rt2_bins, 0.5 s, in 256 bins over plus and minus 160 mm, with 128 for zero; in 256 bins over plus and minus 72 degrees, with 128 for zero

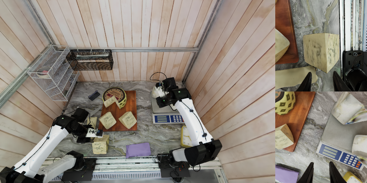R 308 -226 258, 42 17 -89, 36 -93 -1, 25. L 123 211 139, -4 -31 -95, -100 7 2, 40. Camera -114 -66 890, 63 -2 -77, -2 -100 0

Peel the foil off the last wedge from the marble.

0 128 128 128 128 128 128 187 130 140 126 117 129 128 144
